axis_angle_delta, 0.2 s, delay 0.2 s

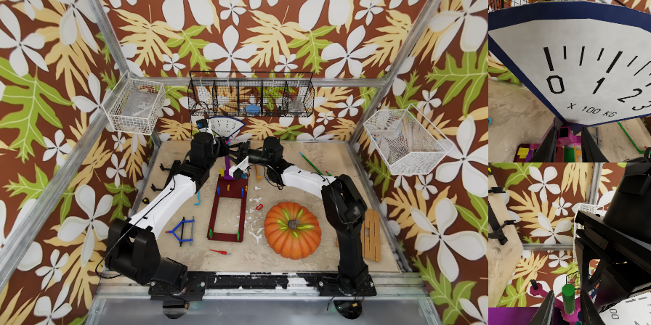R 421 135 283, 26 96 1, 1 -1 100, 25. L 452 159 316, 93 -22 -29, -9 -91 40, 24. Camera -118 66 881, 63 0 -78, 0 -100 0

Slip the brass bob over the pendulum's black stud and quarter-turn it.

right position: -1.1 -3.0 0.0; rotation: -0.14 0.38 0.91 0.7; gripper: 2.6
left position: -2.4 0.4 0.8; rotation: -0.46 0.89 -0.02 0.3; gripper: 2.5
